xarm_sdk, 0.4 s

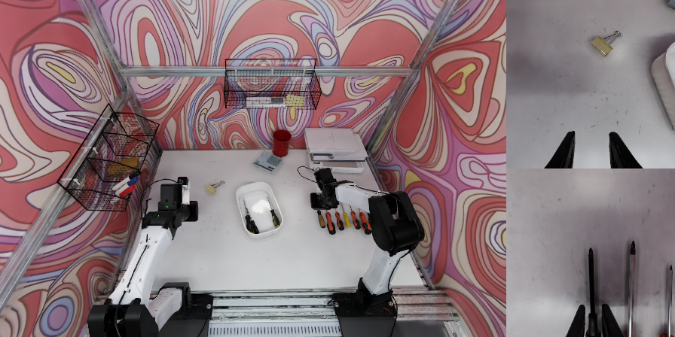R 383 -226 25, 32 -2 -95, -2 -100 1, 15. L 296 296 164, 63 -1 -78, -1 -100 1, 31. Camera -129 68 898, 64 -1 -77, -1 -100 0
right.set_servo_cartesian([383.1, -225.5, 24.7, 179.3, -18.5, -0.7])
right.set_gripper_position(138)
left.set_servo_cartesian([295.9, 296.1, 164.4, 179.5, -39.0, -0.3])
left.set_gripper_position(282)

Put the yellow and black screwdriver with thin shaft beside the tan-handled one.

right.set_servo_cartesian([383.4, -190.1, 79.0, 180.8, -18.1, 0.9])
right.set_gripper_position(134)
left.set_servo_cartesian([295.9, 296.0, 164.4, 179.4, -39.1, -0.3])
left.set_gripper_position(279)
